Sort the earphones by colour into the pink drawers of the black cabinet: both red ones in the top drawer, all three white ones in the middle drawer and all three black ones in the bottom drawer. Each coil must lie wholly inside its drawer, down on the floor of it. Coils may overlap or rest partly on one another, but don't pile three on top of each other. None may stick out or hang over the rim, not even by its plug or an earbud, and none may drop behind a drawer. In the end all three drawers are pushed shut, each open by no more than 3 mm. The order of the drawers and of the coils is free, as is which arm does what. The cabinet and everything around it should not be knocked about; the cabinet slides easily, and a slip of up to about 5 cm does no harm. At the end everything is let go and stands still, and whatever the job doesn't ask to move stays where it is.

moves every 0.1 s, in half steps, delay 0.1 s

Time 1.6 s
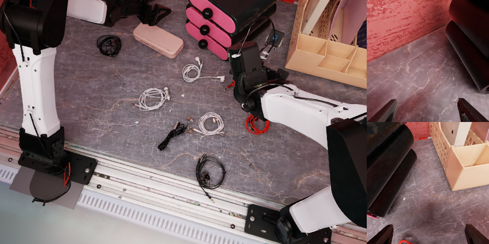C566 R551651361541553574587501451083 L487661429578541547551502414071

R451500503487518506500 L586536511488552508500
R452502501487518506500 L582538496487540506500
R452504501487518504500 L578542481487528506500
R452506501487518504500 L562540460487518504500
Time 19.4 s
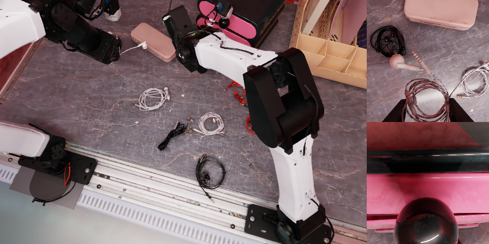C566 R528652384553549569580497440030 L451644365519592533588499453048

R494502502499496502492 L500496537
R491502496497496503493 L501502539
R485502490497498503493 L500502537496504501490
R472502473495498504490 L503502532496506499490
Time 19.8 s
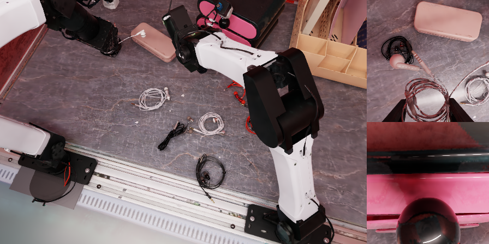C566 R528652384553549569580497440031 L450641372518592535589500454048

R459502457495500505490 L504502528496506499490
R448504440493500506490 L508506514494506500490
R439504430493502506504 L507510504494506500490
R435504425493502506500 L507514496494506500490
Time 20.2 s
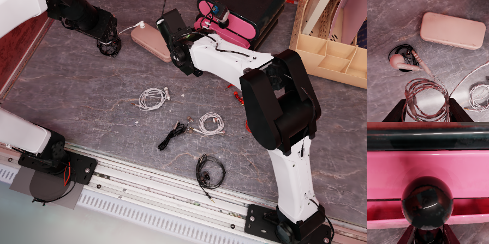C566 R523652379554550568579497439031 L449640376518592535589501454048

R432504421491500507490 L507514494493504498490
R433502423491502507490 L507514496493504498490
R434502425491502507490 L507514496493504498490
R434502427493502506504 L507514496496504499490
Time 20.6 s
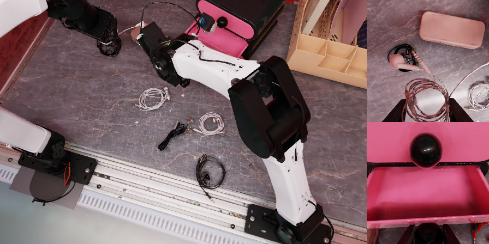C566 R514652370554552566578498437031 L450640376518592534588500453048

R435502425493502506490 L503508497
R435502425493502504493 L504504499
R435502425493502504493 L502504499
R446502434495502504493 L502504499
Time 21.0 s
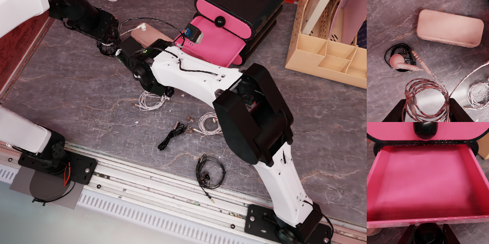C566 R505652361554554564577498436031 L450641376519593533588499452048

R457500441
R472500458
R482500472
R489500482497500503522
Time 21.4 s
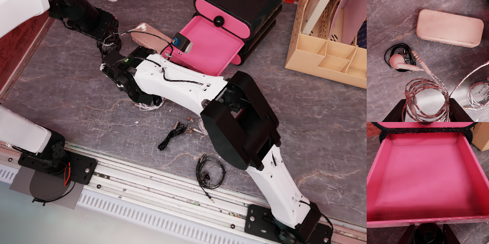C566 R501652356554554564577498436031 L450641376519593533588499452048

R489500484497500503522
R492500486498500501515
R494498487
R489490476
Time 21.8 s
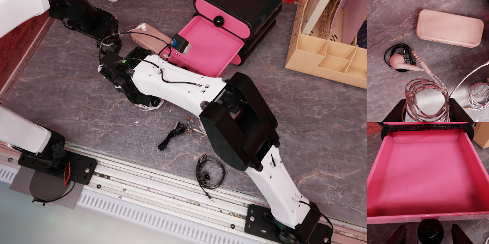C566 R499652355553555564577499437051 L450641376519593533588499452048

R483482467
R480460464
R482444464
R496460462492486494500
